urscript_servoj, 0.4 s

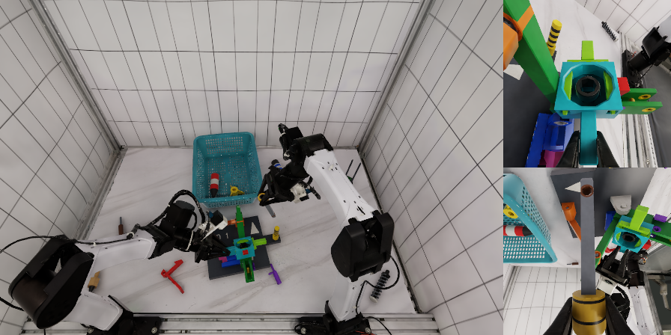R joints 19 104 105 -83 -37 104, 305 -95 241, -9 60 -79, -99 -13 1, 27. L joints -33 85 36 1 51 8, 198 18 107, -9 -88 -47, -85 -18 50, 14. Camera -123 -60 886, 65 0 -76, 0 -100 0
servoj([0.3254, 1.8100, 1.8408, -1.4543, -0.6409, 1.8135]) # right
rq_move(181) # right
servoj([-0.5789, 1.4836, 0.6254, 0.0170, 0.8942, 0.1405]) # left
rq_move(218) # left

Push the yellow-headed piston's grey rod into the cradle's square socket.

servoj([0.3856, 1.9645, 1.9595, -1.6093, -0.9132, 1.9698]) # right
rq_move(215) # right
rq_move(255) # left
